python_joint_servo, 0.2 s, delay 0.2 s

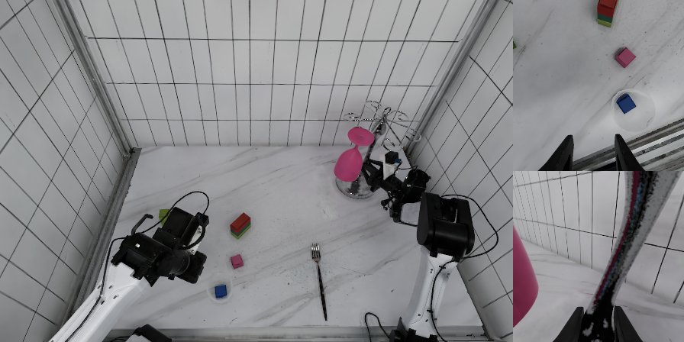R joints -17 132 72 60 -50 -1, 565 -325 124, 82 57 -1, 57 -82 1, 29. L joints -28 56 57 -69 -3 -5, 186 213 171, 34 -13 -93, -39 -92 -1, 36. Camera -130 60 897, 65 -1 -76, 0 -100 1
right.servo_j([-0.290, 2.302, 1.249, 1.049, -0.872, -0.012])
right.gripper.move(0.029)
left.servo_j([-0.486, 0.982, 0.988, -1.209, -0.046, -0.087])
left.gripper.move(0.036)

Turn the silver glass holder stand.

right.servo_j([-0.283, 2.301, 1.244, 1.046, -0.865, 0.003])
right.gripper.move(0.000)
